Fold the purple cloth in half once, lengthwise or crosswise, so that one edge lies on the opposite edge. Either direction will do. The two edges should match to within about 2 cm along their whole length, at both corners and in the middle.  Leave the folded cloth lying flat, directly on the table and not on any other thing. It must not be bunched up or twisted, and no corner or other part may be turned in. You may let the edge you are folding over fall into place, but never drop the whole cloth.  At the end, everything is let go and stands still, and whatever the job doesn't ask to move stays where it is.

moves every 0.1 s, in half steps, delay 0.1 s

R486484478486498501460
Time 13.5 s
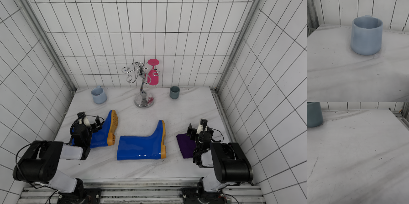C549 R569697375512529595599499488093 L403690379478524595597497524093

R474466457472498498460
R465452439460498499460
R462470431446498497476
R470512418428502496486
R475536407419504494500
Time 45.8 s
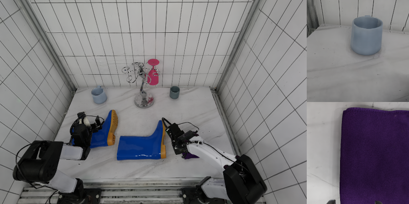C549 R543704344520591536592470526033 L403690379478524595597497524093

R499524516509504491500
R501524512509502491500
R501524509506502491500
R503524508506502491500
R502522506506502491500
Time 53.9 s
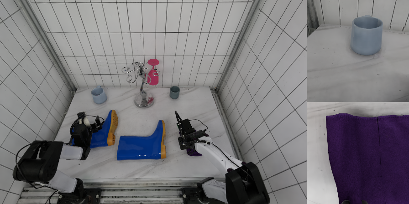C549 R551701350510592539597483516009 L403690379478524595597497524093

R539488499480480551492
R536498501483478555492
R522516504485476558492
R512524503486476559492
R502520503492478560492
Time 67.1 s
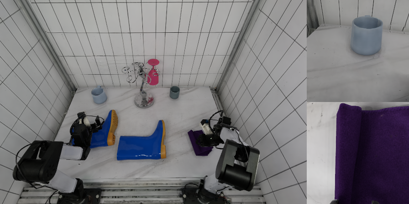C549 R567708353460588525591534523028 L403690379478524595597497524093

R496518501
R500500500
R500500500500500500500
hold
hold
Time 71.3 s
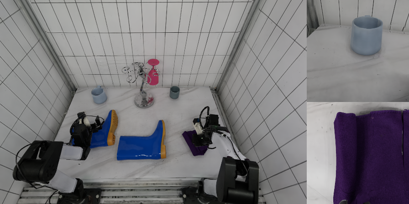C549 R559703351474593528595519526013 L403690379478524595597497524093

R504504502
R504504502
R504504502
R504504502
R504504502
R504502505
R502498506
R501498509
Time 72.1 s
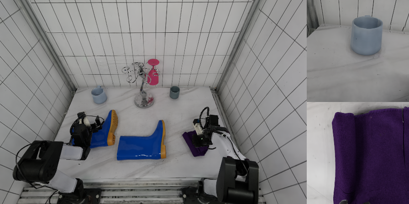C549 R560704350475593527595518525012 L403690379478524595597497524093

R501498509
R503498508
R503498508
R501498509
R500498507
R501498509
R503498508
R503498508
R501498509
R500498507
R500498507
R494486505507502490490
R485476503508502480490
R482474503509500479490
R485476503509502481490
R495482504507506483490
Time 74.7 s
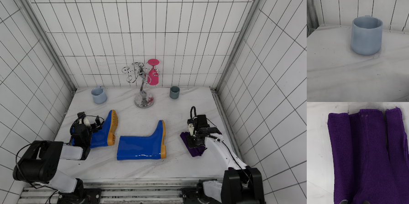C549 R555701349491595529597502524012 L403690379478524595597497524093

R498486511507500500490
R498486511507500500490
R498486511507500500490
R498486511507500500490
R498488511507500500490
R498488511
R499490508
R499492508
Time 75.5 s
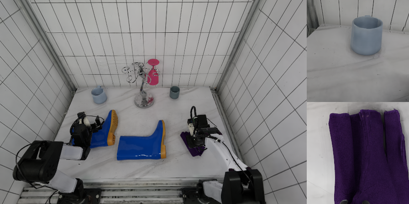C549 R555700349491595530597501524012 L403690379478524595597497524093

R499492508
R499494508
R499494508
R499494508
R499494508
R499494508
R499494508
R499494508
R499494508
R499494508
R499496506
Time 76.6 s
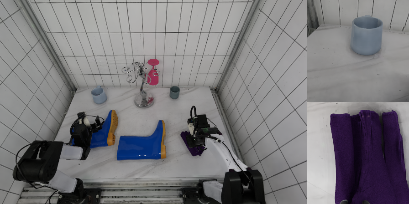C549 R555700349491595531597501524012 L403690379478524595597497524093

R500498503
hold
hold
hold
R494502499503500488490
R488506497506500474490
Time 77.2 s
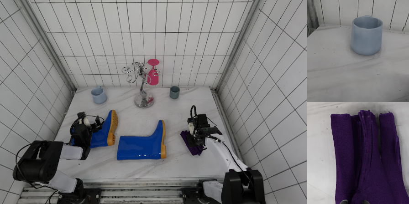C549 R554699350492594532597499525011 L403690379478524595597497524093

R485510496509500464490
R494514495510506459490
R504520492510510456490
R510526490509512454490
R513532488508514453490
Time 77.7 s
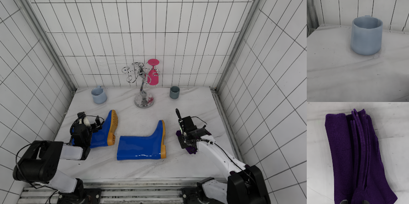C549 R548699350508591540593479529011 L403690379478524595597497523093

R515530489508514453490
R520524490506512464490
R524520492507512465490
R523516494507512465490
R517520490504508468490
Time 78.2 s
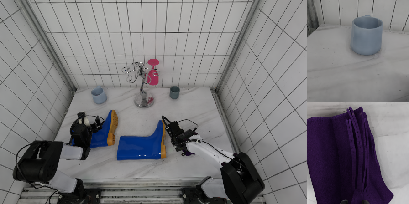C549 R546702350527586544588459525011 L403690379478524595597497523093

R517520490504508465490
R519514492507508465490
R517512493505506466490
R518504494504506475490
R522498496503506483490
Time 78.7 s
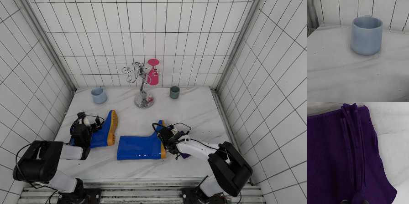C549 R544705349541578547581445522011 L403690379478524595597497523093

R522498496501504487490
R521500495498504487490
R520500493498504487490
R520500493498502487490
R521502492498502487490
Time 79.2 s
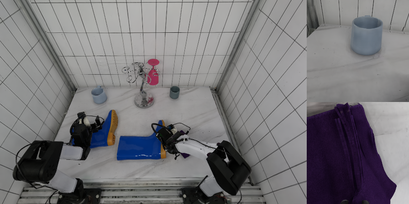C549 R544704349542577547581444520011 L403690379478524595597497523093

R521504492496502488490
R521504492496502488490
R521504492496502488490
R521504492496502488490
R521504492496502488490
R521504492496502488490
R519504492496502488490
R516506491496500491490
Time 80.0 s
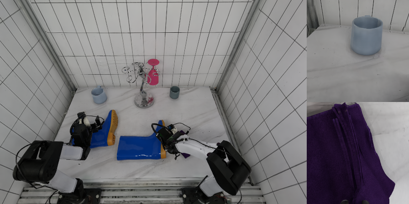C549 R545704349543577547580443519011 L403690379478524595597497523093

R511504495497500492490
R509504496
R508504494
R508504494
R506504495
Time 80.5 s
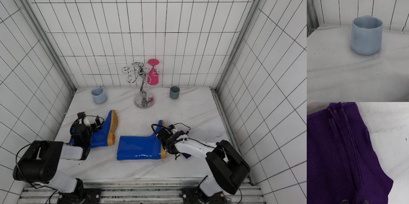C549 R546704349545576547578441520011 L403690379478524595597497523093

R506506495
R506506495
R506506495
R506504495
R506504495
R508504494492500513490
R509502496489500530490
R509500496487500544490
R500498497486496552490
R490508497484492556490
R485516496482488557490
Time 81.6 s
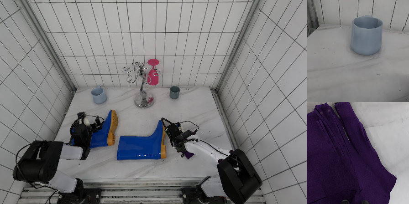C549 R550703349534584542588456517011 L403690379478524595597497523093

R482518496483486559490
R479516498485484561490
R476514500489484563490
R473512500490484564490
R467508499496482550490
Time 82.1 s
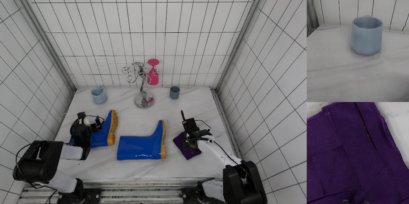C549 R554706349506594532598488517011 L403690379478524595597497523093

R467504502496482550490
R468504503497482554490
R472502506498486546490
R471500504501486532490
R465496503505484521490
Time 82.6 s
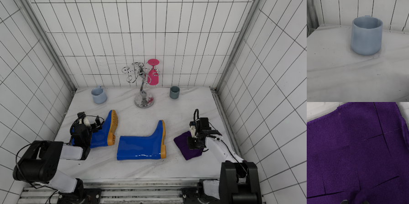C549 R555708348483595527598513517011 L403690379478524595597497523093

R471494504506488515490
R476496505505490514490
R478496504505490511490
R479496505505490511490
R479496505505492511490
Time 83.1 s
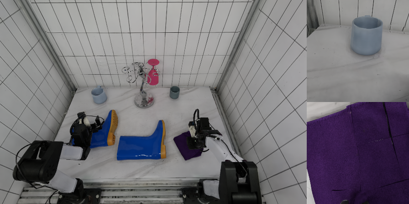C549 R554708348480594527597515519011 L403690379478524595597497523093

R479496505505492511490
R479496505505492511490
R479496505505492511490
R479498505505492511490
R479496505505492511490
R482498503504492509490
R486498501503494508490
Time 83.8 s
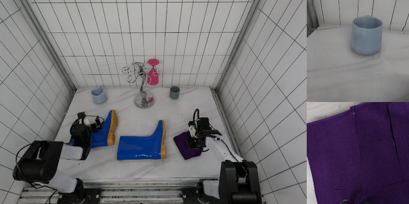C549 R553707349478594528596516521011 L403690379478524595597497523093

R486500501503494508490
R486500501503494508490
R486500501503494508490
R487500499502494506490
R487500499502494506490
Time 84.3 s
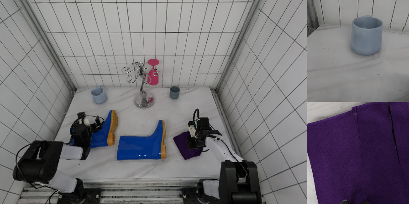C549 R553707349478593528596517521011 L403690379478524595597497523093

R487500499502494506490
R487498499502494506490
R487500499502494506490
R490500500502496506490
R490500500502496506490
R490500500502496506490
R490500500501496504490
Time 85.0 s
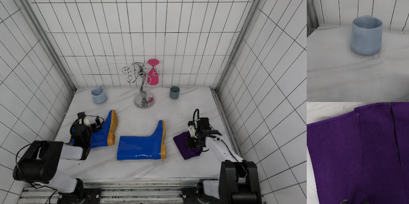C549 R552707349477593528596518522010 L403690379478524595597497523093

R492500499
R493500500
R500502503502506506490
R508506504501514509490
R507506503500514507490
R511504505501518509490
R509502506501518509490
R512504506501520509490
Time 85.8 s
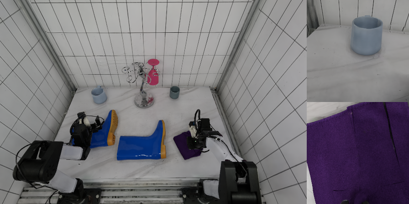C549 R553708349477593529597519517010 L403690379478524595597497523093

R513502508501520509490
R514500509501522509490
R515498507501522509490
R508498504501516509490
R502498503502510506490
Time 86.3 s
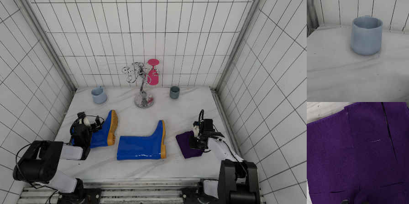C549 R557709350478592531597522505010 L403690379478524595597497523093

R500498503502504506490
R498498504504504505490
hold
R497498502
R497498502
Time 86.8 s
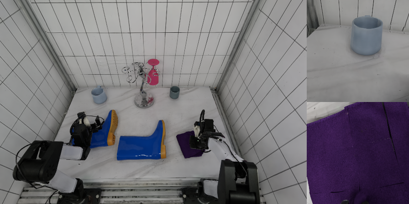C549 R557709350478592532597523503010 L403690379478524595597497523093

R497496502
R498496501
R498496501
R497496502
R497496502
R498496501
R498496501
R498496501
R498496501
R497496502
R497496502
R497496502
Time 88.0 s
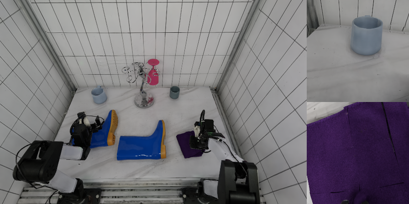C549 R557709350478592532597523502010 L403690379478524595597497523093

hold
R498496501
hold
hold
hold
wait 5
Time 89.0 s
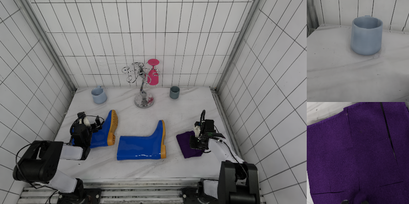C549 R557709350477591533597524502010 L403690379478524595597497523093

R500498503500500500520
R501496502500500500520
R501474502500500500516
R501452502
R488422484501490484500
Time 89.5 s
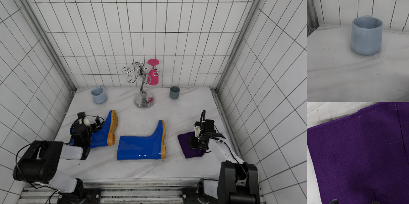C549 R557708350476591533597525502029 L403690379478524595597497523093

R479404468503482473500
R473400446501476460500
R478408432496478454500
R487416428492480449500
R494416427493484446500
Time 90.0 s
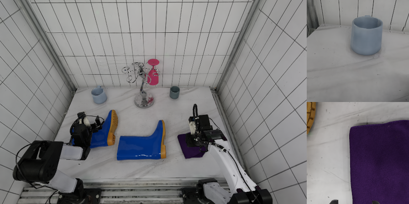C549 R548688345483591537598510519029 L403690379478524595597497523093

R513446446494494457500
R527472466495502469500
R536496481495510479500
R527498490497508485500
R518496497499504488500
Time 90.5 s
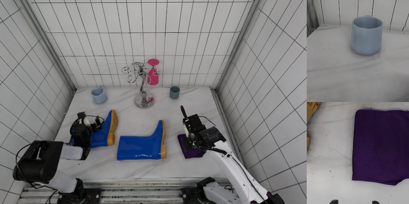C549 R547680337497594534596494526029 L403690379478524595597497523093

R514494499500504490500
R513494501501502492500
R513494501501502492500
R511494502501502492500
R511494502501502492500
R511494502501502492500
R511494502500502493500
R511494502500502493500
R511494502500502493500
R508494501500502493500
R508494501500502493500
